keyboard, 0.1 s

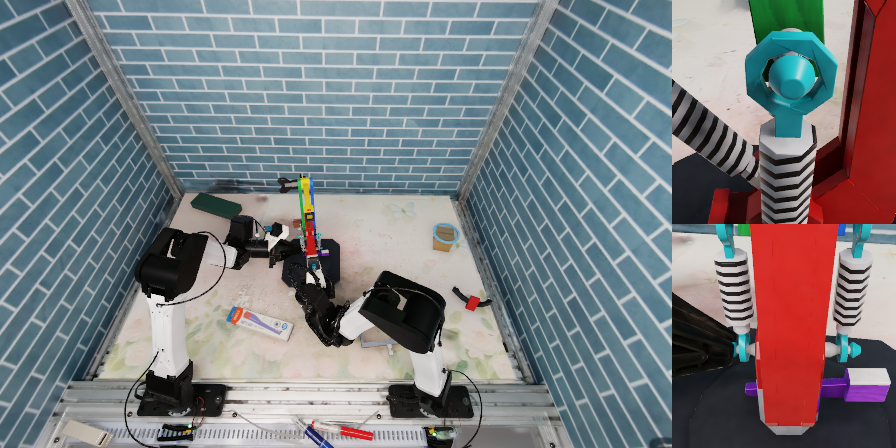R -58 769 476, -16 25 95, 99 -1 16, 35. L -113 779 559, 97 21 12, 13 1 -99, 7. Camera 861, 1 76 65, 100 -1 0

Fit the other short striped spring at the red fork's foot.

R> d1 r1 s3 L> x7
